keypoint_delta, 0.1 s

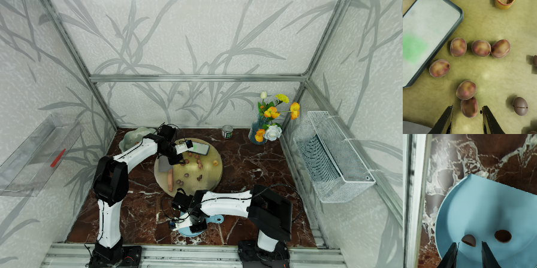R -45 845 215, -12 99 -4, -25 1 97, 31. L -121 793 524, 46 87 15, 33 -1 -94, 35. Camera 888, -2 75 67, 100 2 0

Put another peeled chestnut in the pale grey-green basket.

R500500500499500504501500496 L499520500497501502500502493
